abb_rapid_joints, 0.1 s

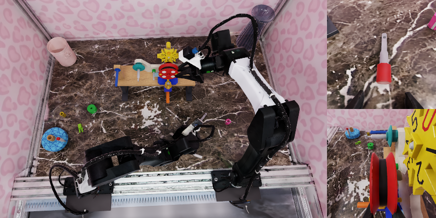R joints 11 108 93 -47 -61 -59, 391 -76 224, 3 90 -43, 100 -4 -1, 24. L joints -72 119 57 23 -25 -16, 212 -144 15, 60 -54 -60, -68 -73 -2, 51. Camera 5 -2 879, 34 -1 -94, -4 -100 0
T_ROB_R: MoveAbsJ [11.4,108.3,92.7,-46.6,-60.5,-59.4], vmax, fine, tool0;
T_ROB_R: g_MoveTo 23.7;
T_ROB_L: MoveAbsJ [-72.3,119.0,57.0,22.9,-25.4,-16.3], vmax, fine, tool0;
T_ROB_L: g_MoveTo 51.1;

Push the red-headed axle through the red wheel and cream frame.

T_ROB_R: MoveAbsJ [11.1,110.1,96.2,-47.9,-60.4,-59.5], vmax, fine, tool0;
T_ROB_R: g_MoveTo 10.0;
T_ROB_L: MoveAbsJ [-71.4,121.1,60.1,24.4,-25.2,-15.7], vmax, fine, tool0;
T_ROB_L: g_MoveTo 49.9;
